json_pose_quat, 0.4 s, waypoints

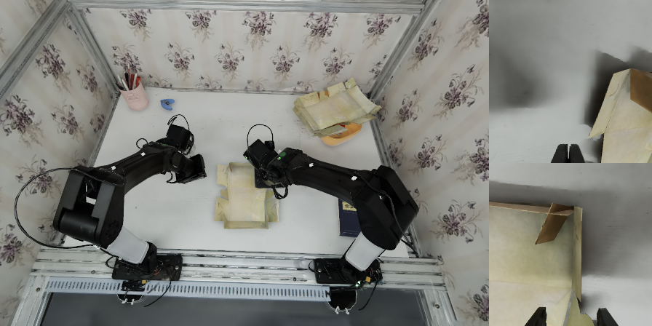R 274 -64 66, 35 2 -94, 5 -100 -1, 35. L 297 159 51, 21 -41 -89, 19 -87 45, 0. Camera -118 15 832, 51 0 -86, 2 -100 1
{"right": {"position": [0.274, -0.064, 0.066], "rotation": [0.007, -0.984, -0.024, -0.179], "gripper": 0.035}, "left": {"position": [0.297, 0.159, 0.051], "rotation": [0.221, 0.965, 0.117, 0.081], "gripper": 0.000}}

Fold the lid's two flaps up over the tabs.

{"right": {"position": [0.282, -0.065, 0.072], "rotation": [-0.004, -0.979, -0.011, -0.203], "gripper": 0.036}, "left": {"position": [0.303, 0.151, 0.059], "rotation": [0.245, 0.961, 0.087, 0.096]}}
